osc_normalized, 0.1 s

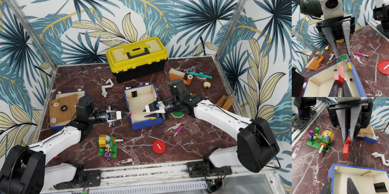R 223 -28 191, -1 90 -44, 94 16 31, 25. L 225 55 197, 11 -98 -16, -88 -2 -47, 9. Camera -139 -7 882, 55 -3 -84, -8 -100 -1

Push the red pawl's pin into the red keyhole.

[-0.026, -0.003, 0.018, 0.057, -0.082, -0.012, 0.49, 0.001, -0.002, 0.003, 0.000, 0.000, 0.000, 1.00]
